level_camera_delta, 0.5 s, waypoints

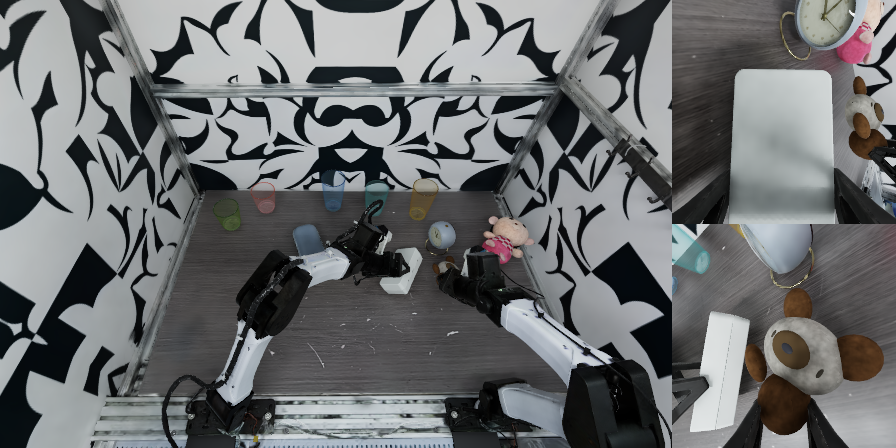R 316 799 435, -17 77 61, 87 41 -27, 31. L 184 829 491, 75 64 18, 66 -67 -35, 77. Camera 890, 1 78 62, 100 -1 0

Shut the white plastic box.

R500500500500500500495 L486492496479504468490
